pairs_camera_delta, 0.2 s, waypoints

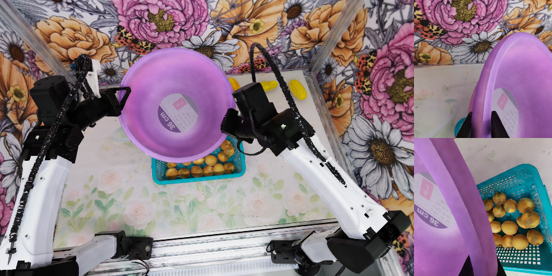R 58 -36 634, -39 -6 92, 84 37 38, 17. L -234 -133 591, 44 -57 69, 87 8 -49, 18. Camera 822, -1 -42 -91

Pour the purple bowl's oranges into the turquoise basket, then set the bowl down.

R: position x=-36 y=+49 z=-10 rotation rx=-12.2 ry=+1.6 rz=+0.7 grip=-17 | L: position x=-31 y=+41 z=+1 rotation rx=-10.9 ry=-1.1 rz=-0.5 grip=-18
